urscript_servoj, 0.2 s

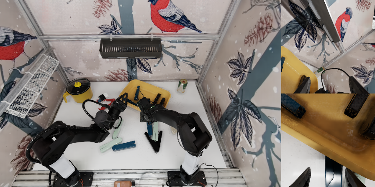R joints 35 102 66 -32 14 31, 345 -105 56, 42 3 -91, 3 -100 -2, 54. L joints -41 95 37 72 -14 -54, 371 38 258, 88 -42 23, -41 -41 81, 60. Camera -128 -54 869, 65 -1 -76, -1 -100 0
servoj([0.6122, 1.7738, 1.1452, -0.5644, 0.2362, 0.5376]) # right
rq_move(104) # right
servoj([-0.7094, 1.6642, 0.6513, 1.2638, -0.2508, -0.9345]) # left
rq_move(88) # left

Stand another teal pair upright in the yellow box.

servoj([0.6127, 1.7767, 1.1164, -0.5715, 0.2600, 0.5483]) # right
rq_move(101) # right
